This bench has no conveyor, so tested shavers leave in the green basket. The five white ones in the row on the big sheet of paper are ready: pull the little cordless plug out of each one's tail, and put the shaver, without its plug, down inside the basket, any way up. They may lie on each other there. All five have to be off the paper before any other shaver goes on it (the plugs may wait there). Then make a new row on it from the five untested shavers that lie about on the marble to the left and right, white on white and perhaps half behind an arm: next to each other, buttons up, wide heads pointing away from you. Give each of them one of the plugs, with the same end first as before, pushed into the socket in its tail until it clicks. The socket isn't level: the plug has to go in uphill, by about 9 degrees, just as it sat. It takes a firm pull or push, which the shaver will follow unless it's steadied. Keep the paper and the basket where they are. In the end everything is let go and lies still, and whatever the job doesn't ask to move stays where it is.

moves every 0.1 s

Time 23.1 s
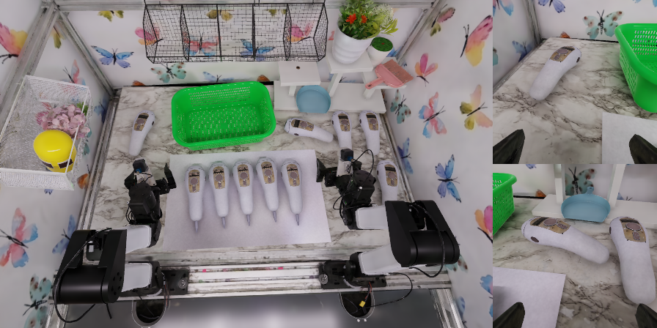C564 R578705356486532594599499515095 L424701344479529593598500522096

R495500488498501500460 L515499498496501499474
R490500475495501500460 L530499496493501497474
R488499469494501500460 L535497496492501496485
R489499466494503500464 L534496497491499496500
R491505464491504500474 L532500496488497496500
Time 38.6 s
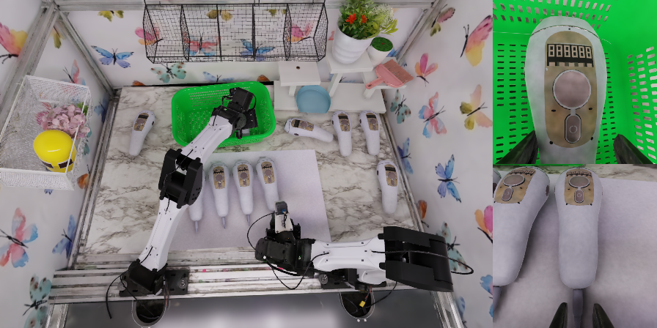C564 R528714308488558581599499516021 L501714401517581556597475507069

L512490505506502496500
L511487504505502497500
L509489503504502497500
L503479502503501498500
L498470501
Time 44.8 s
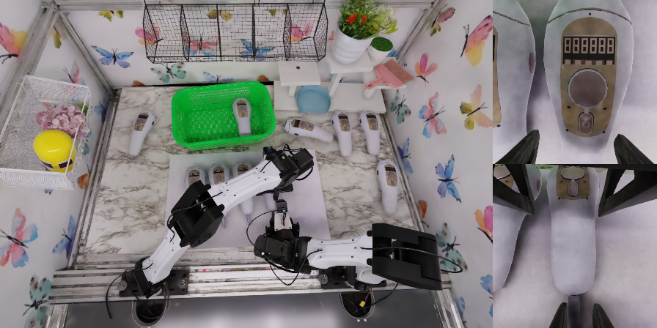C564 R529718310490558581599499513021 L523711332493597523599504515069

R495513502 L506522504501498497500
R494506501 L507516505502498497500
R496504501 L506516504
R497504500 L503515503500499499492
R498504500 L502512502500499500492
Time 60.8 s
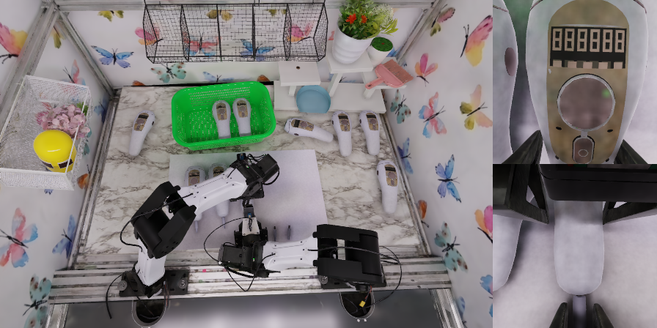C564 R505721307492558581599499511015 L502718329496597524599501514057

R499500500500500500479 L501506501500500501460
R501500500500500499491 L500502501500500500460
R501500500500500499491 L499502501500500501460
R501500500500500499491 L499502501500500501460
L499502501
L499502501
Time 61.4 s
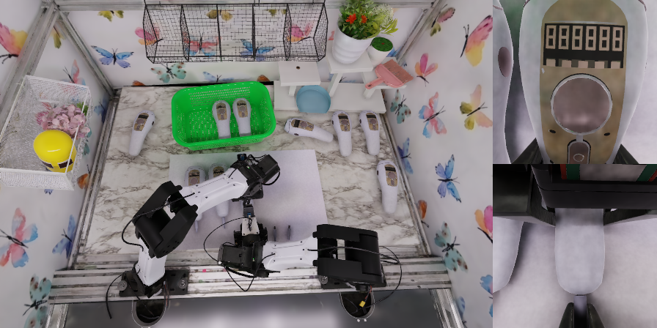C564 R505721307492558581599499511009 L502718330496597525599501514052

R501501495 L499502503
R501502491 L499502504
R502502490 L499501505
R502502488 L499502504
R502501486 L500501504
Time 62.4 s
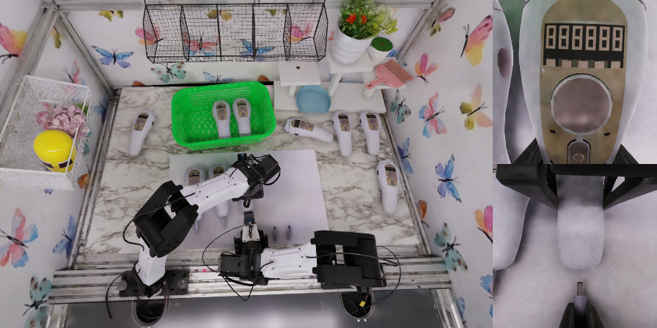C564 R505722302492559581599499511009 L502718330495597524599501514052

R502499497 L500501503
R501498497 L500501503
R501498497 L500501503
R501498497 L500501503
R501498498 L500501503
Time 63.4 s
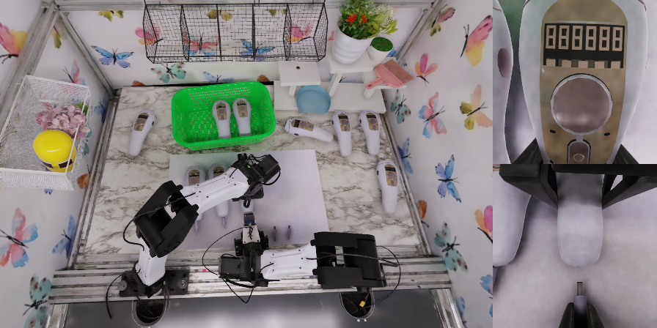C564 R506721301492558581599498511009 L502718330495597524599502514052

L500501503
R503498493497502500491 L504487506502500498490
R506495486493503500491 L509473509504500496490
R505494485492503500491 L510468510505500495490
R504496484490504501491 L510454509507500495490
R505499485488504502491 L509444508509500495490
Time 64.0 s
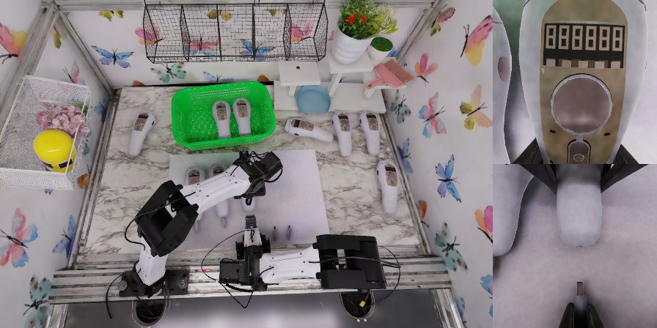C564 R508720297495561579600497508009 L504715331496597525599501514052

R505501487489504502491 L506445507509499495490
R504502489490503501491 L501438506512499496490
R502502490492502502491 L496431506514499496490
R500502491492502502491 L494424507516499496490
R499501492493501502491 L489421513517498495490
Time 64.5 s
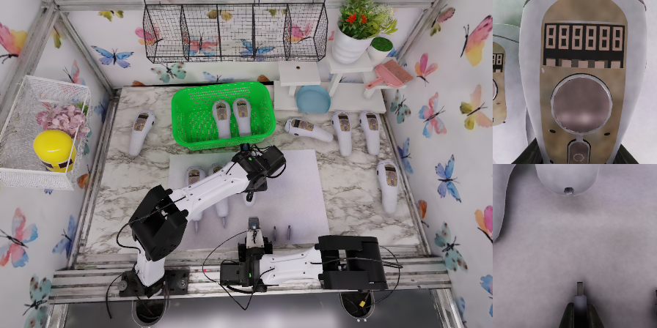C564 R510722295498567575600497505009 L504703333495595532599501513052

R499499494494501502491 L485423517517498496490
R498498495495501502491 L484434516515498497490
R497498495496500502514 L479440522514499498490
R497498496496500501512 L474443527514499498490
R497498497497500501510 L473444529514499497490
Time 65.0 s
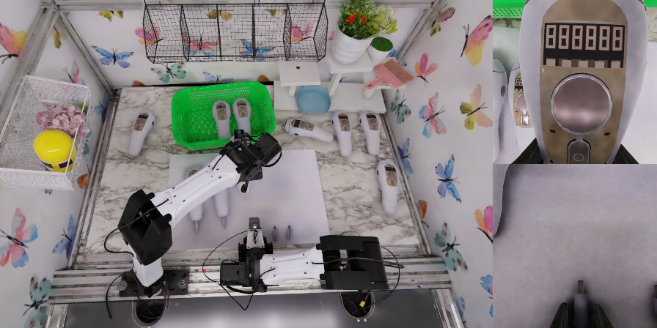C564 R510722294498569573600498504020 L498691339493591540599501515052

R498492498 L472444533515500497490
R499486499 L473444535515501496490
R499481500 L473444538515501496490
R500485500 L482449529514501496490
R497489502 L484450530514501495490
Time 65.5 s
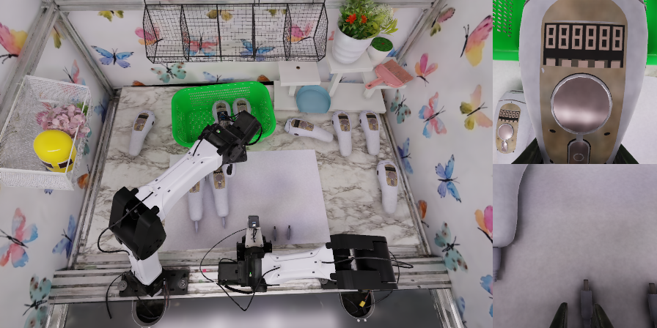C564 R508716293497570571600500504020 L487684350491589545599502517052

R494493504502499498500 L483452533514502496490
R490492506503498499500 L480453539514502495490
R493496506503498498500 L485458532513501495490
R485499511505497497500 L487464534512502495490
R475501515507496497500 L489469536511503496490
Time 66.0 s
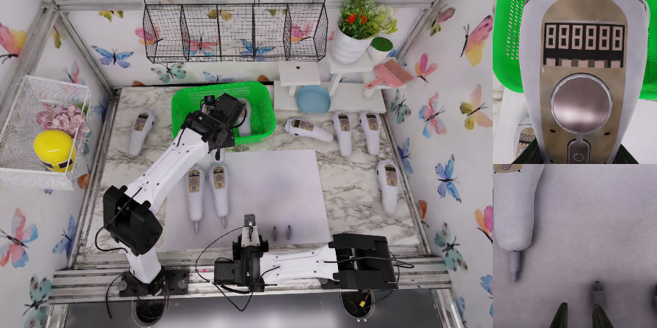C564 R504713294494570571600502506020 L479678360490586549598501517052

R465502519510495497500 L487468543511503496490
R475506518509496496500 L490468535511502495490
R474506520510496496500 L489468536512502495490
R469505522511495496500 L489470537512503496490
R460504525513495497500 L488470544513503495490
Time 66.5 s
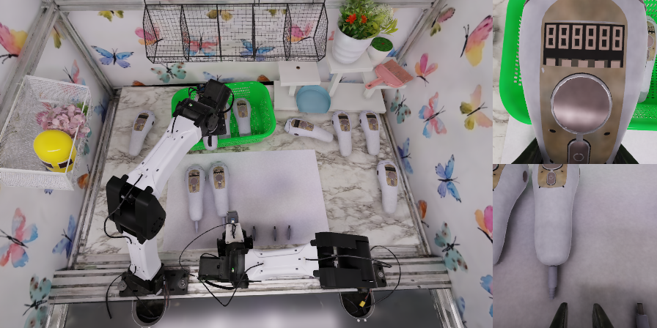C564 R491713298490565575599501512020 L472678372490586551599502517052

R470505521511496497500 L492470537512502495490
R484505515509498497500 L490474537512502496490
R496504511507499497500 L491477538512503496490
R499505509506500497500 L493477537512503495490
R499506508505500497500 L493486537510503495490
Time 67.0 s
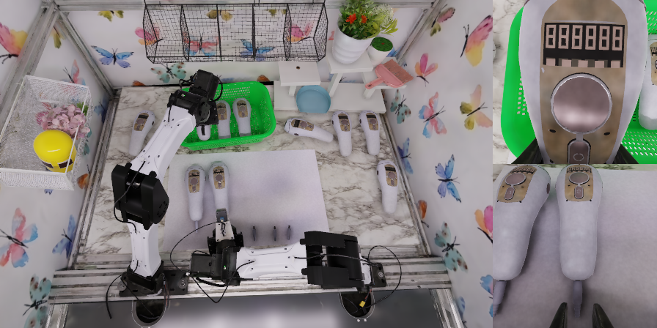C564 R486713300488561578599501515020 L465683383489585551598502517052

R500506508504500497500 L491491537509502495490
R500506507503500497500 L496487532509503495490
R500504505 L498493529508503495490
R500502502 L500497527506503495490
L501500527506503495490
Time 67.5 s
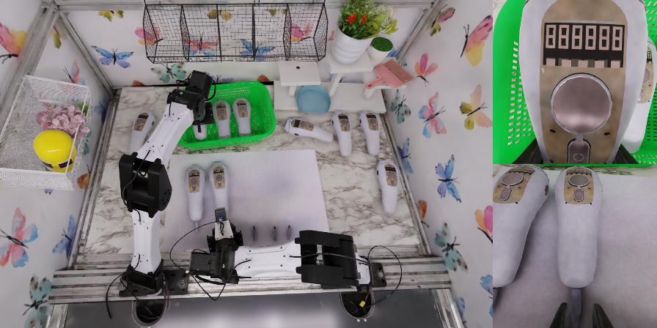C564 R486714302489559580599498515020 L461693390490588546599503517052

L501506525504502496490
L501510520502502496490
L503510519501502496490
L504496516504502495490
L504497514503501496490
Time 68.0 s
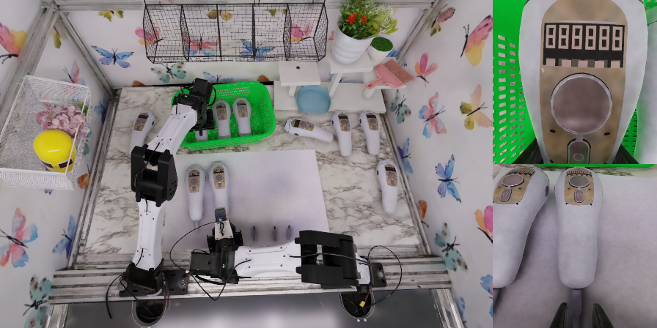C564 R485714302489558581599498515020 L460711393490593537599504515052

L503500511502501496490
L503500511503501496490
L502501509503501497490
L503497510505501497490
L503493510506501497490
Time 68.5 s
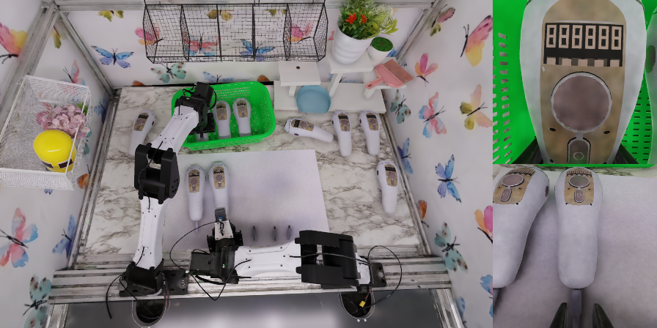C564 R485714302489558581599498515020 L460716393491594533599504515052

L502493510506501497490
L502492509506500497518
L502490508505500497518
L503489508505500497517
L502488506504500497500
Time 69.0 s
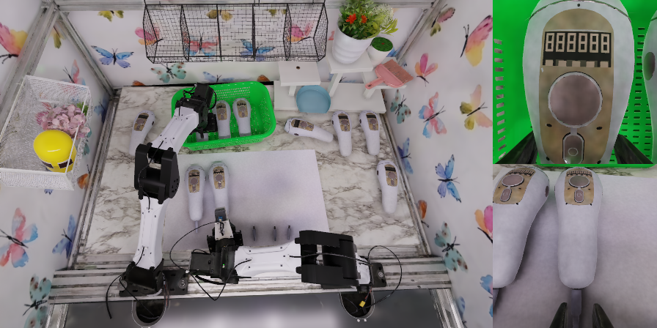C564 R485714302489558581599498515020 L460717395492593536599503515069

L502489504503500498500
L501490502
L500491501
L500479501
L500468501
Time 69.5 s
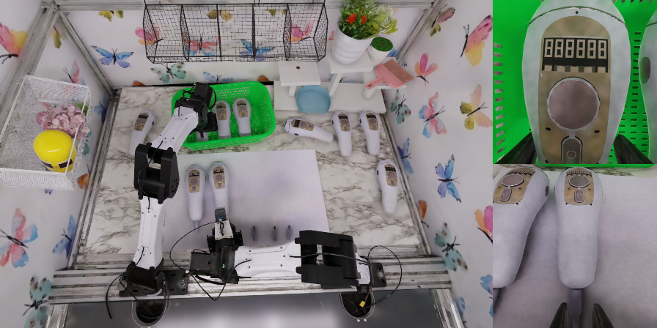C564 R485714302489558581599498515020 L460716395493593537599502515069

L501455499
L502449495
L504455480
L506460467
L504469469
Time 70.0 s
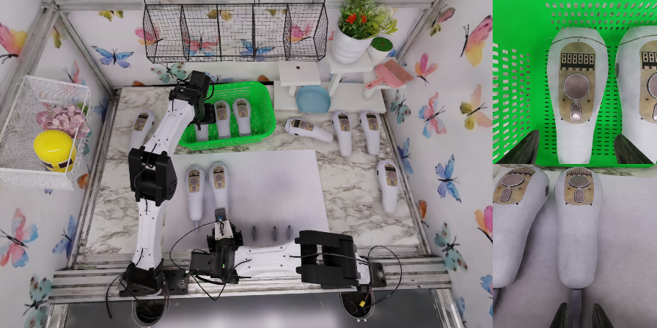C564 R485714302489558581599498515020 L460703394494592539599501515069

L509472465497500500500
L512478462
L512482454495500501500
L510485464497500501500
L510482466498499500500
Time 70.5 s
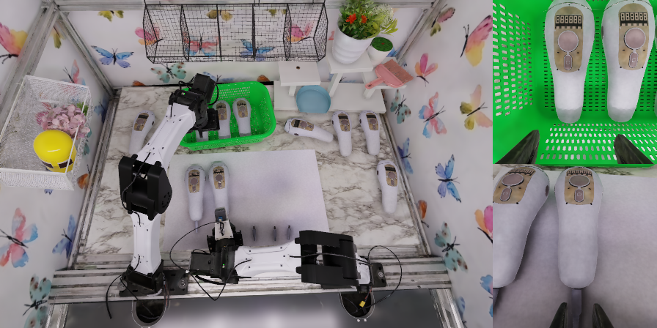C564 R485714302489558580599498515020 L465693380495593536599500513069

L509485463
L510488458496498501500
L512491455496499501500
L513495455497499501500
L510502453496499501500
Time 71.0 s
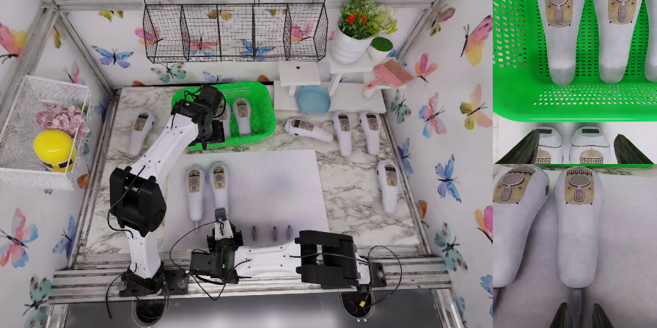C564 R485714302489559580599498515020 L470691365496595532599500513069

L510506455497498501500
L511508459
L511510460499498501500
L508506473
L508506475500497500500
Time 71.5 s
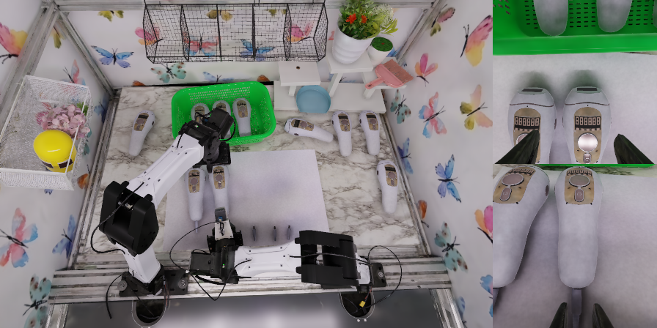C564 R485714302489559580599498515020 L475695349496596527599501511069

L508509472
L508513464499498501500
L507508471
L506506478
L504506482
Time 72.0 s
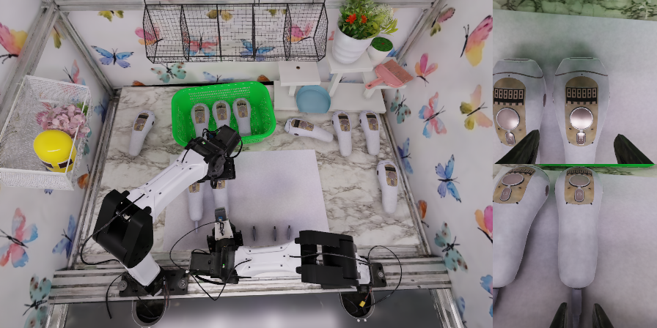C564 R485714302489559580599498515020 L479700338497597525599500512069

L503507481500498501500
L503505483
L502503487
L501502487
L501502488
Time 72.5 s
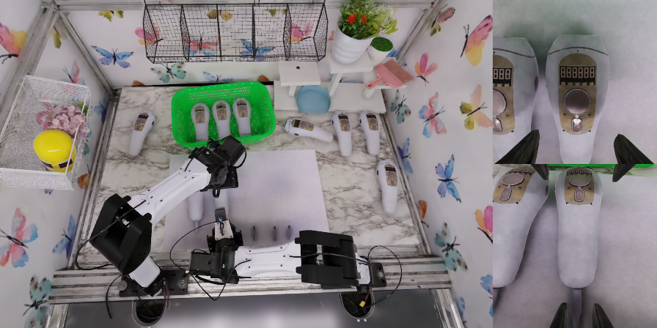C564 R485714302489559580599498515020 L481703332497597524599500513069

L500502489
L500502489
L499502490500499502500
L498501492
L497500495
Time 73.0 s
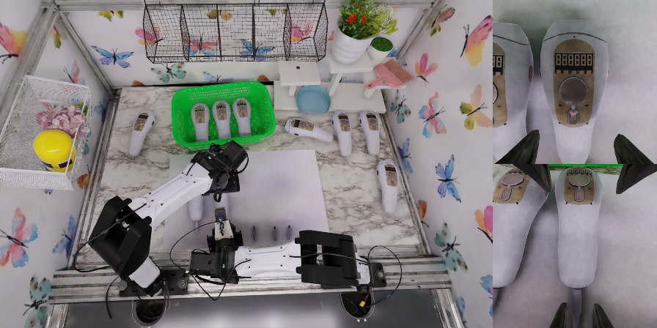C564 R485714302489559580599498515020 L482704330498597524599499513069

L497499495
L497498496
L497499496
L497499496
L497499496
L496499497
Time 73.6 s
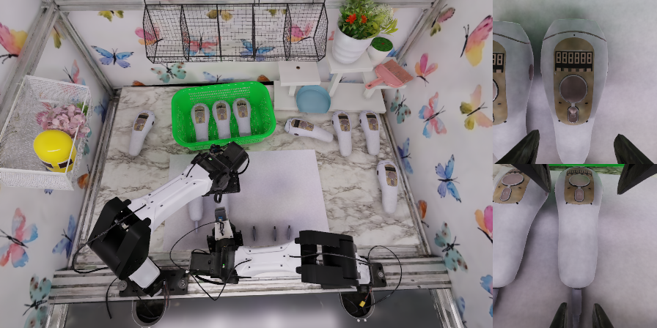C564 R485714302489559580599498515020 L482704329497597525599500513069

L496500497
L497501498
L498501498
hold
hold
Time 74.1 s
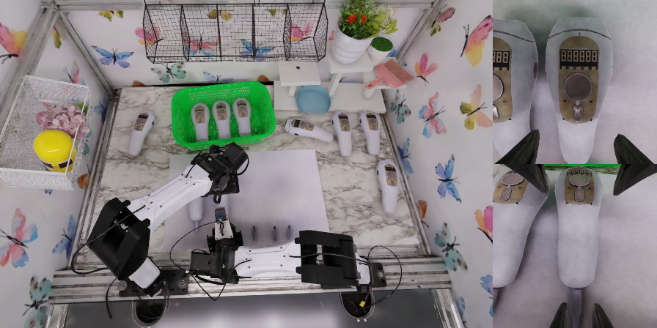C564 R485714302489559580599498515020 L481704329496597524599501514069

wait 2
R498508505500502500500 L501514499500499500500
R496516509501503500500 L500527498
R496520509 L501536499
R496517507 L504535503
R495507505501501503500 L507525508502499498500
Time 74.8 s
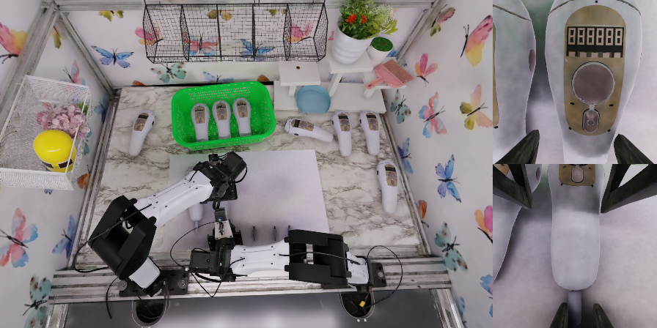C564 R486721304492559580599495513020 L480713326494597522599503514069

R495501503501501504500 L507521508502499498500
R497500503501501503500 L507519508
R498500503 L505516506501499499492
R499500503 L504513505500500500492
R499500503 L503509504500500500495
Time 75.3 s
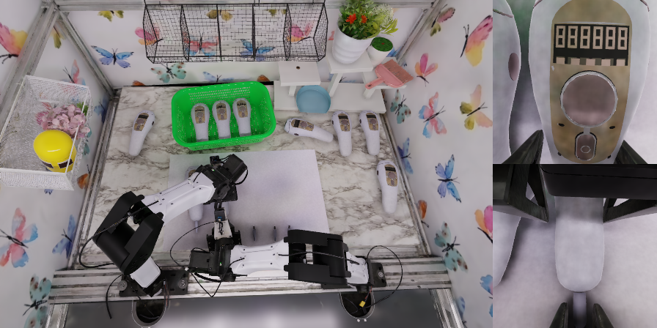C564 R485721304491559580599498513020 L481717327495597524599501515062

R499501502 L503507503
L502507503
L502507502
R500499501501500500479 L501506502500500500460
R500498501501500500479 L501504502500500500460
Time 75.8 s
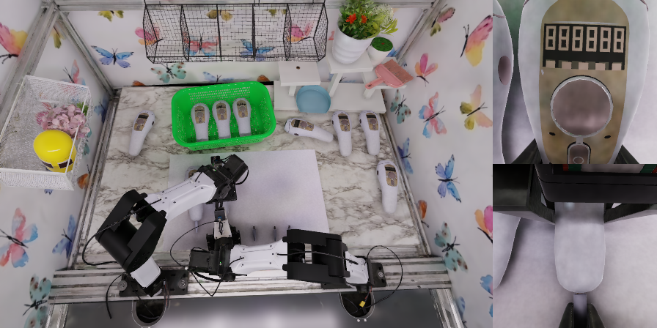C564 R484721304491559581599499512009 L481718327495597524599501515052

R500498501501500500491 L500502501500500500460
R501498501501500499491 L500502501500500500460
R501498501500500499491 L500502501500500500460
R501498501
hold
R501499496 L500501502
R501500492 L499501504
R501500490 L500501504
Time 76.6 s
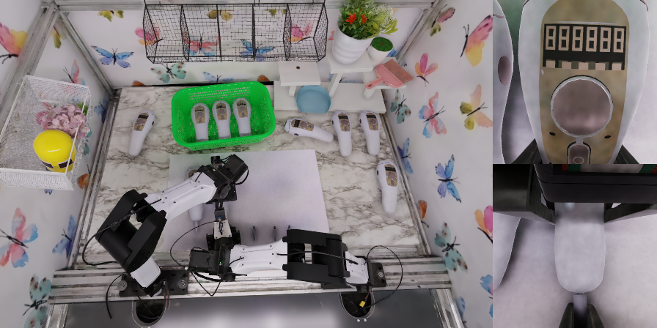C564 R484721304491559581599499512009 L481718327495597524599501515052

R502500489 L501501504
R502500486 L501501504
R503500484 L501501503
R503500482 L501501503
R504499481501498497491 L501501504
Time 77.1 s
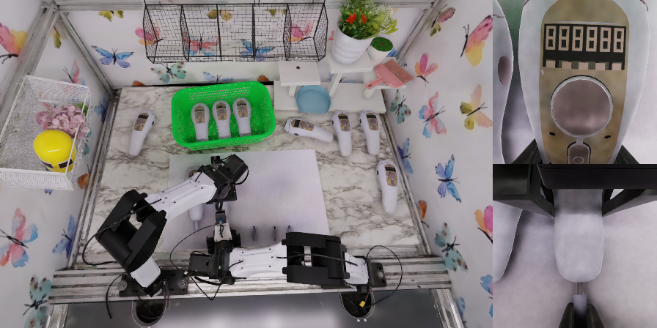C564 R485722301491559581599500511009 L481718327495597524599501515052

R503499486 L501501503
R501498494 L501501503
R501499497 L501501503
R500499497 L501501504
R499499497 L501501503
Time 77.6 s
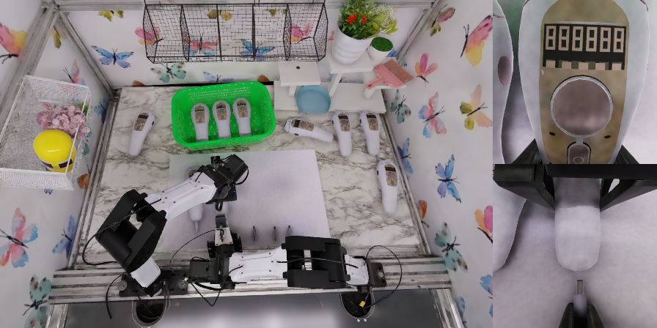C564 R485721300491558581599498512009 L481718327495597524599501515052

R499500497 L501501503
R499499497 L501501503
R499499497 L501501503
R499500498 L501501503
L501501503
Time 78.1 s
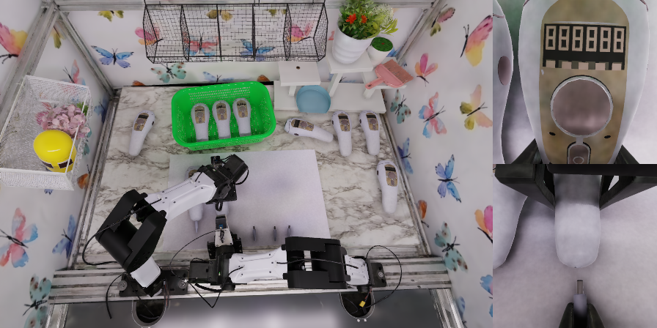C564 R485721299491558581599498512009 L481718327495597524599501515052

L501501503
L501501503
L501501503
R503497494496501500491 L505487507502500499490
R508495488493501500491 L510473511505500497490
R509494486492501500491 L511468512506500497490
R510496485490500500491 L512455509508500496490
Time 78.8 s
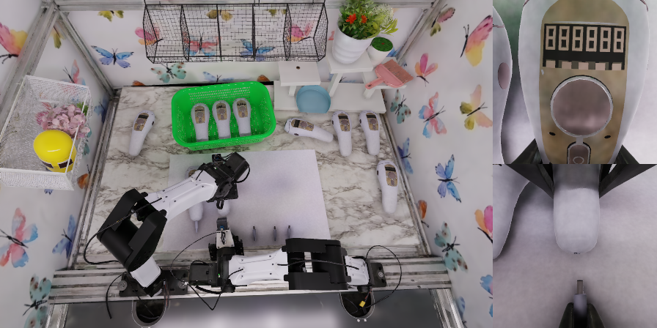C564 R487722297493560580599497511009 L483716329496597525599500515052

R511497486488500501491 L511445505510500495490
R510497489489501501491 L508447502510500496490
R511500490490501501491 L508439502511499495490
R511502491491500500491 L507435504513499495490
R510502492493500500491 L506442504512499496490
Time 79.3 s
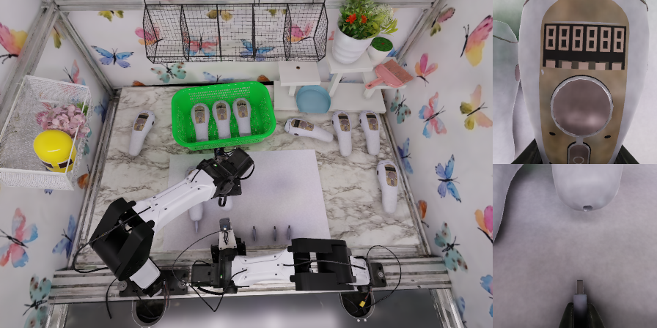C564 R489722294493566574599498511009 L486704329498595531599498514052

R508499494494500500491 L505441511512499496490
R506499495495500500491 L504441518512498496490
R506499495495500500514 L504441530513498495490
R505499495496500500512 L503445537513499495490
R505499495496500500510 L500453540512499497490
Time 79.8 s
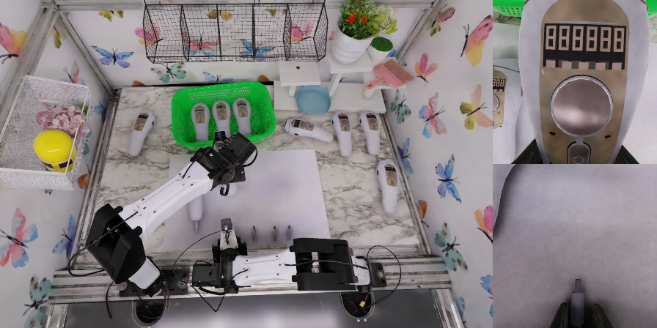C564 R490722294494568573599498510020 L489690336502591541599492514052

R503493496497500501500 L499461542510500498490
R503486498 L500464543510501499490
R501480499 L501463545510501498490
R500483500 L501466533510501497490
R495486501501499502500 L502466534510502497490
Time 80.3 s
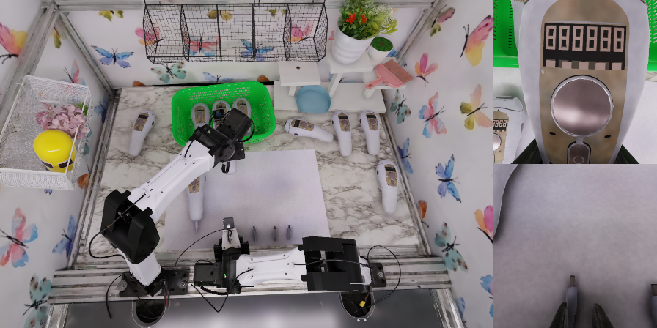C564 R492718293494570571599498510020 L488684352501589547598491515052

R489487502501499504500 L503465537510502497490
R484485503502499506500 L506462547512502496490
R484485503502499506500 L504466537511501496490
R476487506503499509500 L504467535511501496490
R469489508504498512500 L506466539511502496490
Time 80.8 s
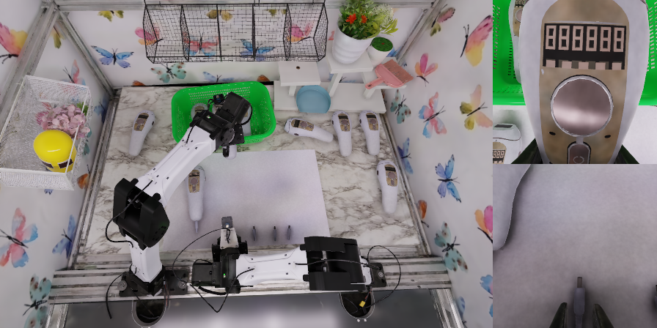C564 R490717293492570571599501510020 L488682364501586550598490515052

R463490510506498515500 L508464548513502495490
R468492510506498512500 L506466538512501495490
R465493512507499513500 L504470536511501496490
R461495514508499515500 L507471539512502495490
R458498516509499516500 L509470547513502495490
